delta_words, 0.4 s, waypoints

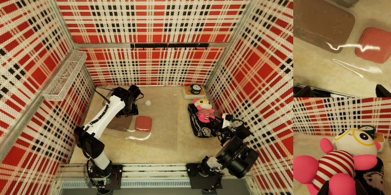R 460 730 412, -37 11 92, 93 12 35, 30. L -124 661 400, -11 98 17, 98 7 21, 86. Camera 892, 0 77 63, 100 0 0

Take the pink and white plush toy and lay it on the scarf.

R right 11 down 29 near 3 tipnear 1 ccw 1 tipleft 2 close 30 L right 0
